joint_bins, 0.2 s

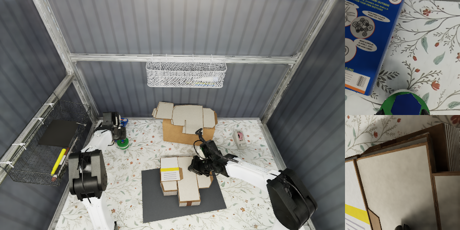R joints 34 103 64 -16 -19 51, 329 -9 85, 24 58 -78, -10 -78 -61, 0. L joints 10 113 85 -25 3 2, 506 389 111, 59 6 -81, 12 -99 2, 31. Camera -84 62 902, 69 3 -72, 4 -100 0

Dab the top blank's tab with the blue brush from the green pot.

128 128 128 128 128 128 0 128 131 128 130 128 128 84
